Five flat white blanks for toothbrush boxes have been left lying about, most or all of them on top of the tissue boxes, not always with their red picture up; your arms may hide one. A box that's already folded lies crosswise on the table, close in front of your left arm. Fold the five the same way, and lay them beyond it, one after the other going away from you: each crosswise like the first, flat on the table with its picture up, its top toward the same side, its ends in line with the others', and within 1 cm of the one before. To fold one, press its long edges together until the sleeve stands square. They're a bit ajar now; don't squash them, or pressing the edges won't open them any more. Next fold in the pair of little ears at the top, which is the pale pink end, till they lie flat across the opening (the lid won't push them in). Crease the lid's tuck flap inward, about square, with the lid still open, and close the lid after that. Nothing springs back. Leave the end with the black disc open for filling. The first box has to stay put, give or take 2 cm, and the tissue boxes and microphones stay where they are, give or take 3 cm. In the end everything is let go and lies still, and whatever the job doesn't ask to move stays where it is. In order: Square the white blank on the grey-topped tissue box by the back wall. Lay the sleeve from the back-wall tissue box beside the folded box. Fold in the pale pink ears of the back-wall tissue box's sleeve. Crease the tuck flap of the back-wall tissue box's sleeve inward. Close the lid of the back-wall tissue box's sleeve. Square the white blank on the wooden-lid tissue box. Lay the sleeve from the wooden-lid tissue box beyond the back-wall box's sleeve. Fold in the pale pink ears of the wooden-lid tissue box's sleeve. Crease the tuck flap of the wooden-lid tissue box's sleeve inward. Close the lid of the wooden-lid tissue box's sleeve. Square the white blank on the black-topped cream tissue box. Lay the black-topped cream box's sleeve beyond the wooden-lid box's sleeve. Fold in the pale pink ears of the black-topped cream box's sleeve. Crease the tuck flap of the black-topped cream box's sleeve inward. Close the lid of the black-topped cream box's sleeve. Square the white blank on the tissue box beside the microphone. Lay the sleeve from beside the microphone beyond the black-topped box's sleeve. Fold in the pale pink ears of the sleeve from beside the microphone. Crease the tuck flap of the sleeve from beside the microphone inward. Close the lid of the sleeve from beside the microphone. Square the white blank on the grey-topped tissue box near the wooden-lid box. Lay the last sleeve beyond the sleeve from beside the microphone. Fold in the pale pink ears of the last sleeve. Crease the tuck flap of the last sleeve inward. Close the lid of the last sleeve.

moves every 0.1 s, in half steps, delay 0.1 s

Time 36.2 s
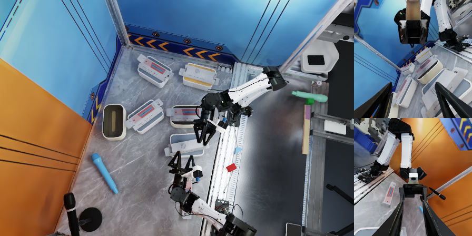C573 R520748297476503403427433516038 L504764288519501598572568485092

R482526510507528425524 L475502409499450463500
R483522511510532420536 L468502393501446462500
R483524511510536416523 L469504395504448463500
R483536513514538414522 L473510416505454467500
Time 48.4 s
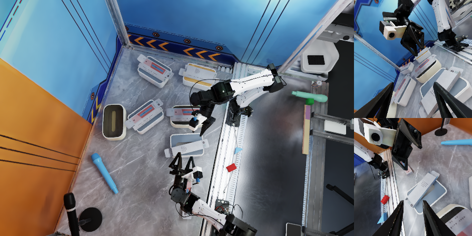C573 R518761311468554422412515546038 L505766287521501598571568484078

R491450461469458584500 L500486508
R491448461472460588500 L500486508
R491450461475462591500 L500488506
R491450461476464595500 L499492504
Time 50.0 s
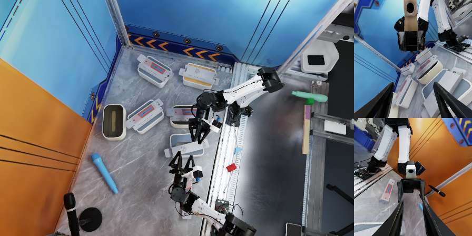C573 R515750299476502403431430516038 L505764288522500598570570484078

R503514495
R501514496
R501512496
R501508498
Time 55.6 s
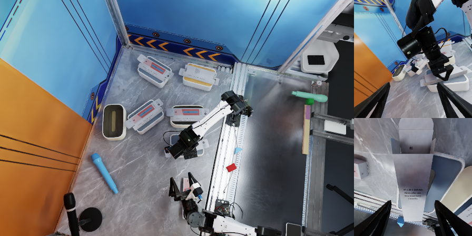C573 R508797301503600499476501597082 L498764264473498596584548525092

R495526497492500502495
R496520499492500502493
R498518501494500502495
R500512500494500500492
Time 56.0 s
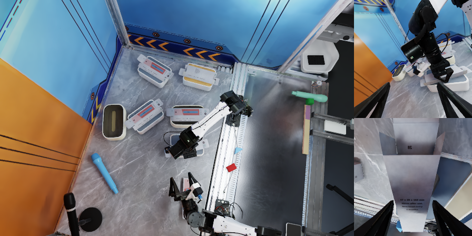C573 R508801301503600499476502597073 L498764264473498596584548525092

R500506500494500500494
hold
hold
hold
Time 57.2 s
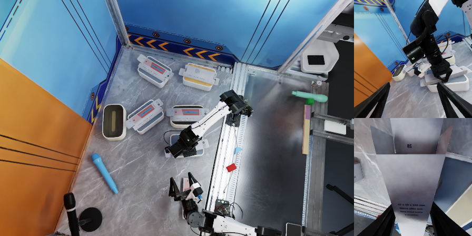C573 R508802301503600496476504597062 L498764264473498596584548525092

R500500500502500499478
R500500500502500499488
R500502500502500499492
R498502499500500500492
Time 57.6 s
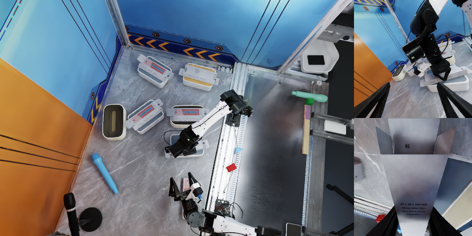C573 R508802301503600496476505597048 L498764264473498596584548525092

R498502499501500502492
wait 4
R502492501501502498490 L507498504499508504484
R503484503 L512498507497516511484
R503468503 L512498513496522514491
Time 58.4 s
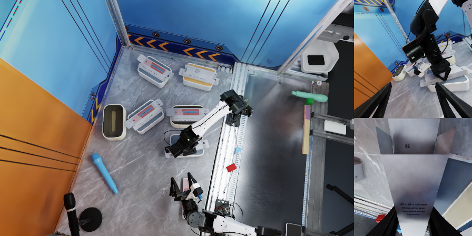C573 R508801301503600496476505597048 L499763265475497597584550523078

R506458505 L513496515497524518500
R507446504503500497490 L511490522497526520500
R510438505 L514482525499530523500
R512430507497494497490 L516480533498532528500
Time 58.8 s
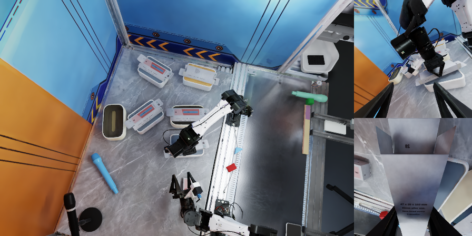C573 R507794300502600495476505597048 L499766267485500599584553513078

R517430509493488496490 L518480539498536530500
R525426515473472506490 L517486543500536527500
R527414519453460518490 L515488544499534523500
R529406527439450533490 L514488546500530521500
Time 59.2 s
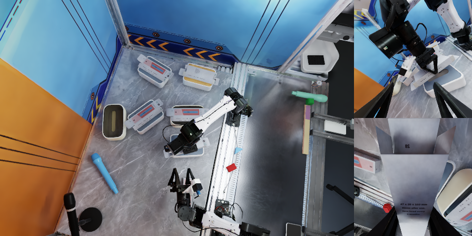C573 R509784303500599486467513594048 L500765273501500600579561499078

R527406521433446543490 L514488548501524518500
R519418507434444551490 L512494547501522512500
R513428496435442557490 L511496545501518510500
R507434488441444561490 L506492540501514510500
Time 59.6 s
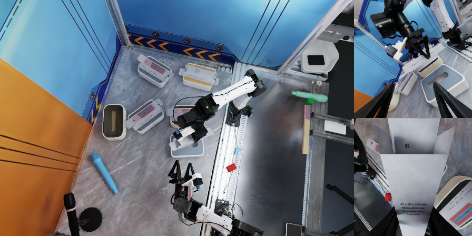C573 R515770311484586452442531575048 L503765282515500599573567489078

R503434482443444567490 L507490538502512508500
R501432475447446574490 L503492532502508506500
R502432472450448577490 L502496527501506502500
R500432466454450583490 L500496523501504502500
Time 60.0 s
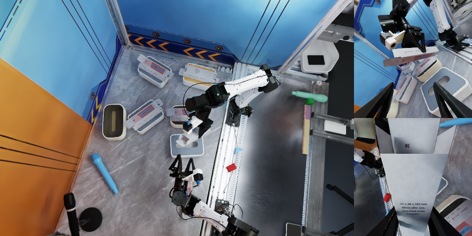C573 R516765311473568432421526556048 L505765286520500598571569485078

R498432465459452585490 L498494521501504502500
R495436462462454590490 L496494516
R494436460465456594490 L495494510
R494438458470458596490 L495496506
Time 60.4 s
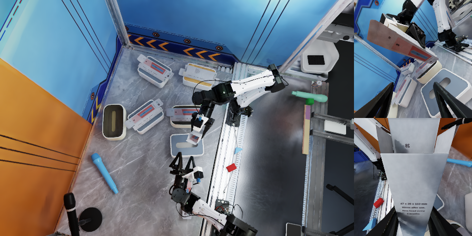C573 R516759307467541415406497535048 L505765287522500598570569484078

R496438457473460600490 L495496506
R498440457476462603490 L495496506
R500444458478464602490 L495496506
R505450459480466596490 L495498506
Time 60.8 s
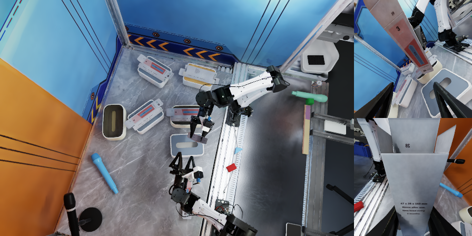C573 R515755302468519407411461523048 L505764288522500598570570484078

R505460461484470586490 L497500505
R506472471488476570490
R506478479490480559490
R505482488492486544490
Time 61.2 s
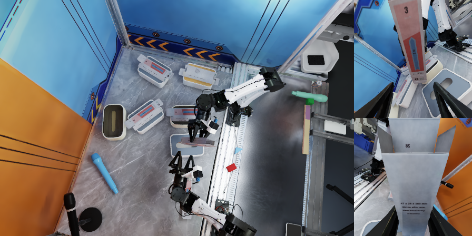C573 R514753298473507404423439517048 L505764288522500598570570484078

R503492491495490531490
R505496494495494518490
R505500496497496511490
R507502496498496507490
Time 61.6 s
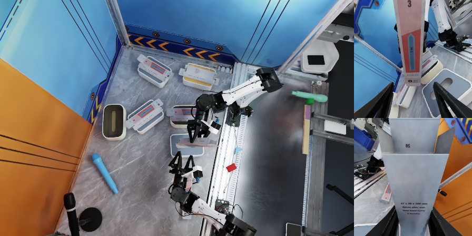C573 R514751298475502403430431517048 L505764288522500598570570484078

R505504496499496504490
R505504496
R505506496
R505506496
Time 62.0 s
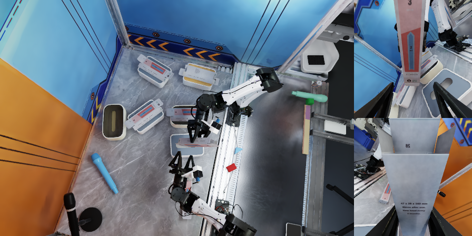C573 R515751297476501403431430516048 L505764288522500598570570484078

R503506497
hold
hold
hold
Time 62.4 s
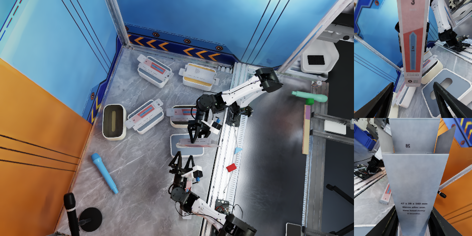C573 R515752297477501403431429516048 L505764288522500598570569484078

hold
hold
L497500511500496500500
L495500525498492501500
L498498542499494502500
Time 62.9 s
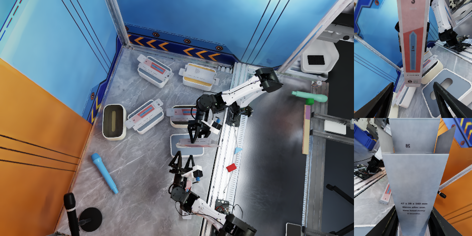C573 R515752297477501403431429516048 L505764290521501598570569484078

L499498552499494502500
L502500549498496501500
L504500541498498501500
L504498528
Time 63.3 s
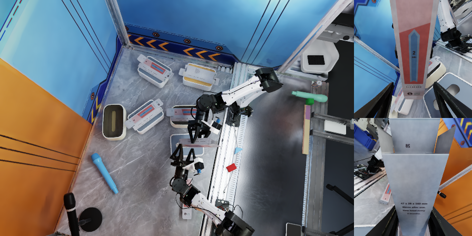C573 R515752297477501403431429516048 L507764299522502598570570483078

L504498520500500500500
L503500510500500500492
L499502504500500500492
hold
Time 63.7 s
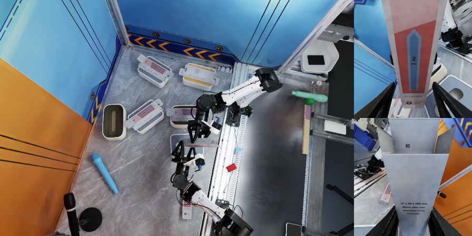C573 R515752297477501403431429516048 L507764301522502598570569483070

hold
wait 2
L499496498501500502490
L499498498501500502490
L499498498501500502495
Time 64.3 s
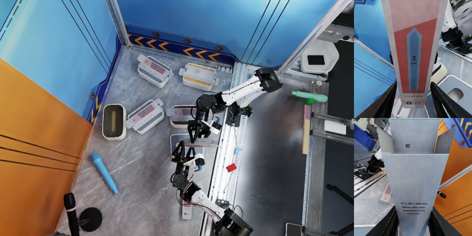C573 R515752297477501403431429516048 L507764301522502598570570483061

hold
hold
hold
L500498500500500500479
L500498500500500500479
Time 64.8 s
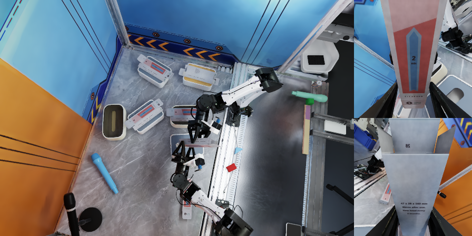C573 R515752297477501403431429516048 L507764301522502598569570483051

L500498500500500500489
L500498500500500500492
L500498500500500500492
L500498500500500500492
R504500501500498500515
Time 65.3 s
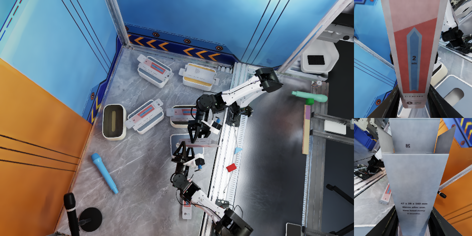C573 R515752297477501403431429516049 L507764301522502598569570483048

R506500500500496500515
R517500514500492500529
R527500527499488498519
R531502555499488498510
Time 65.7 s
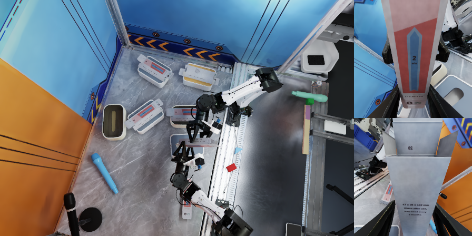C573 R516752298480501402430430513079 L507764301522503598570570483048

R536496579500490500500
R520498582502502499500 L488506493496488501490
R507504573504510499500 L475516485492476500490
R487500548522528491500 L459530460485466500490
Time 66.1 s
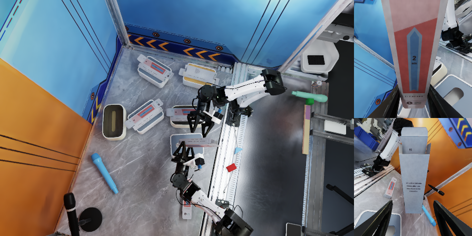C573 R518751311476501403432429516079 L506764301519503598570570484048

R473496529540544480500 L448548438480462497490
R469470495554546478500 L431570416475456493490
R473464471562542477500 L427580409472456491490
R478492454559530474500 L433580414471458488490
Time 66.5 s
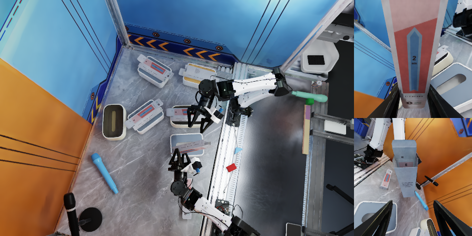C573 R514741309461519410433427514079 L495768290496511599571570495048

R476516453555522473500 L439574422473460487490
R478534461546514478500 L457562438475466487490
R483528463535508485500 L468554449477470486490
R490516474521506494500 L486540467484480488490
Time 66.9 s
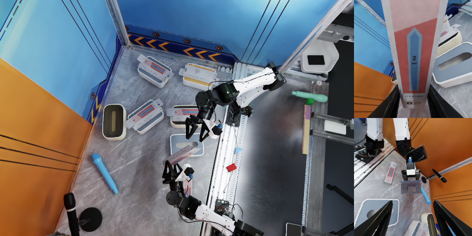C573 R511743298462544419425434500079 L486774279478523595574567501048

R492502479512502499500 L498528480489488491490
R489496483 L503522489493494492490
R486490479499502502500 L503518491496496493490
R487492477 L504516493
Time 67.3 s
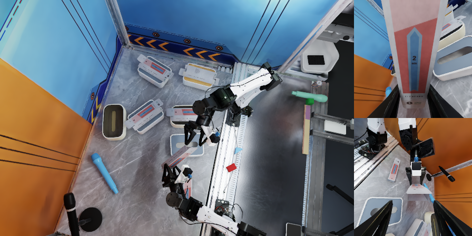C573 R511747294463551422423437495079 L485776277474527593576565502048

R484488475495502506500 L505514494
R482486476493502506500 L505512494
R483488478493502506500 L505512496
R485484486493502506500 L505512496
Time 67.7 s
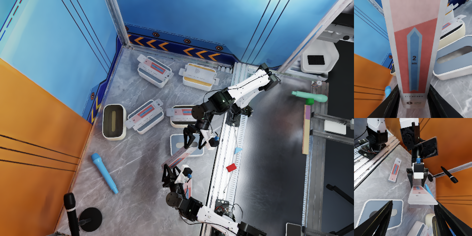C573 R510748291464551422423437494079 L485777277473528592576565502048

R489482491493502506500 L503510497
R490482495493502504500 L501504498
R493484496495502504500
R493484496495502504500
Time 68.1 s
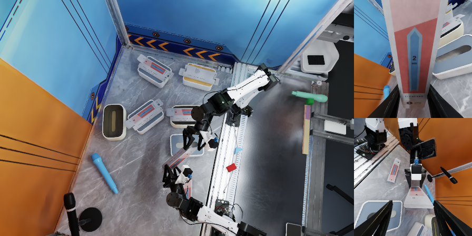C573 R509748290464551422423436494079 L486778277474528592577564502048

R493484496495502504500
R493484496495502504500
R495488497
R497490497
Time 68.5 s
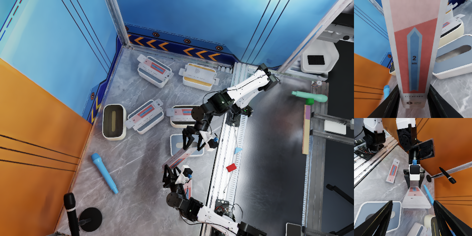C573 R509747290463549421424435496079 L486778277473528592577564502048

R498494499
R500496500
hold
hold
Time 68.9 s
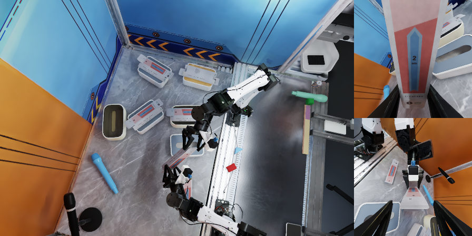C573 R509747290462548421424435496079 L486778277473528592577564502048

R502496501493490498500
R507496502485480498500
R498502509485482498500
R490512515489490497500
R497520509495492497483
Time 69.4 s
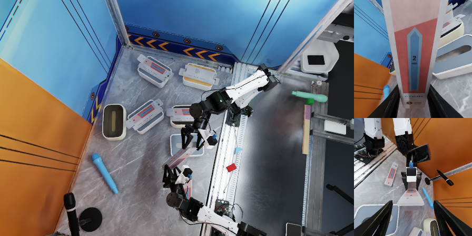C573 R507745291465543417424435498079 L486778277473528592577564502048

R503520503499492496483
R506516500499492498490
R507516502501494498500
R505514503
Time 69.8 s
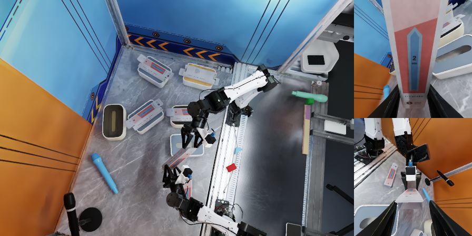C573 R507746291467542416424436498063 L486778277473528592577564502048

R505516503
R505516503501496498461
R505514503501498498461
R501508502502500499479
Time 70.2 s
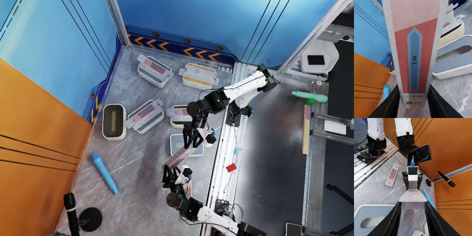C573 R507747292468543415423436496025 L486778276473529592577563503048

hold
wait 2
R496504495
R490508488
R487514485
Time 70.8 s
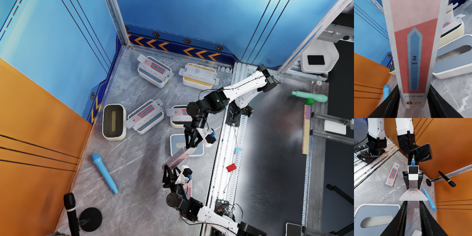C573 R507748291469543415423436496025 L486778276473529592577563503048

R485516484
R490512486
R493508490
R494504493
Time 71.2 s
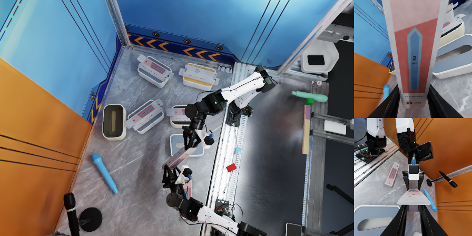C573 R506749290469543415423436495025 L486778276473529592577564503048

R494504493
R494506495
R494504495
R494506495
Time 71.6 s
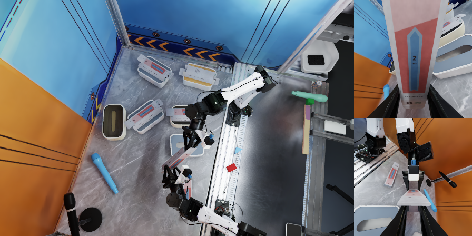C573 R506749290468543415424436496025 L485778276473529592577564503048

R495506497
R496506499
R498506501
R498506501
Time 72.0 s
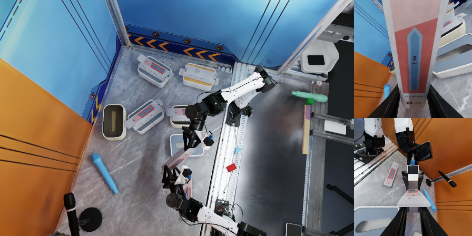C573 R505749290468543416423436496025 L485778276472529592577564503048

R498504501
R498504501
R498504501
L501498502
R508498519499504488500 L501496504
R517494537497510476500 L501496504
R524486560492534446500 L501496504
R531476576487558420500 L501496502
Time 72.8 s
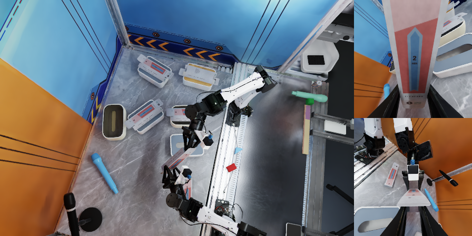C573 R506751292468545416418443500025 L485778276473529592577564503048

R534456573481578408500
R535438563476592405500 L495500497
R533430542468600407506 L493504496
R531438528462606407506 L493506496
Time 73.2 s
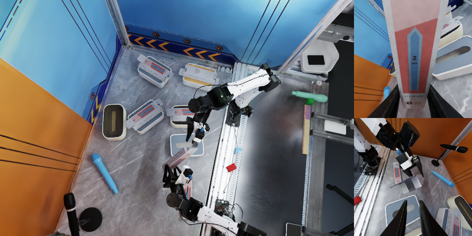C573 R508747301458556428410485540026 L486777277475527593576564502048

R528454510454608407516 L493504496
R520462503450612410513 L493504496
R513468488453596424517 L493504496
R506472477459578439511 L495504497
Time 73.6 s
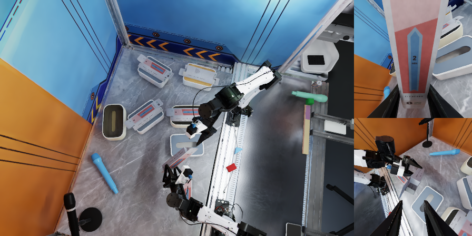C573 R513744297452564440447533578049 L486778277474527593576565502048

R500482479473544466506 L497504497
R499484482486516489500 L498504499
R497480488492504502500
R495476491492498509500
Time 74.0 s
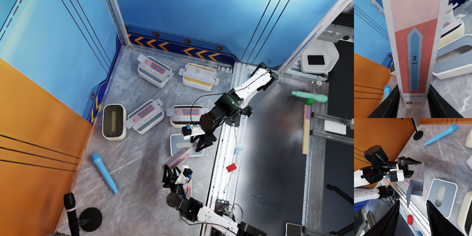C573 R513747294453568443462542582052 L486778277473528592577564503048

R493474492492498509486
R494474493492498509486
R496476495492498509478
R496474495492498509485
